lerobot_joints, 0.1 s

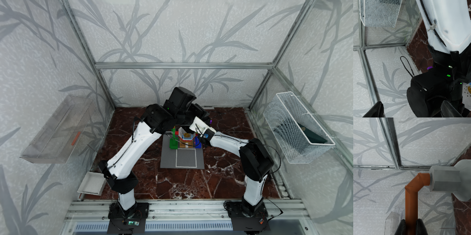R joints 35 109 74 35 -12 89, 454 56 270, 69 72 -2, 0 -2 -100, 12. L joints -48 103 136 -67 11 90, 274 -54 416, 39 -72 -58, -39 44 -81, 61. Camera -111 61 894, 64 -1 -77, -1 -100 0
{"right_j1.pos": 35.3, "right_j2.pos": 109.4, "right_j3.pos": 74.1, "right_j4.pos": 35.1, "right_j5.pos": -11.5, "right_j6.pos": 88.5, "right_grip.pos": 13, "left_j1.pos": -48.3, "left_j2.pos": 103.5, "left_j3.pos": 135.5, "left_j4.pos": -67.5, "left_j5.pos": 11.1, "left_j6.pos": 89.7, "left_grip.pos": 65}

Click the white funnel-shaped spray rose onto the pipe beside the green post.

{"right_j1.pos": 35.3, "right_j2.pos": 109.8, "right_j3.pos": 73.2, "right_j4.pos": 37.3, "right_j5.pos": -11.7, "right_j6.pos": 88.8, "right_grip.pos": 0, "left_j1.pos": -48.3, "left_j2.pos": 103.5, "left_j3.pos": 135.5, "left_j4.pos": -67.5, "left_j5.pos": 11.1, "left_j6.pos": 89.7, "left_grip.pos": 66}
